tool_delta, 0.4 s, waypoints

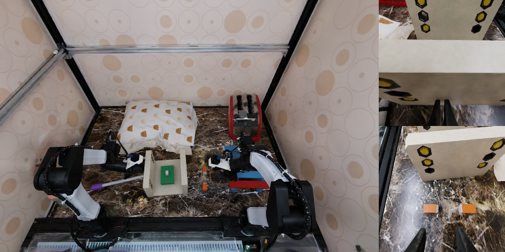R 122 751 351, -71 70 2, 3 1 100, 40. L -220 810 397, 88 48 6, 7 0 -100, 4. Camera 866, 0 76 64, 100 0 0

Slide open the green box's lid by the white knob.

R499500501501500500500 L513490521492504506499
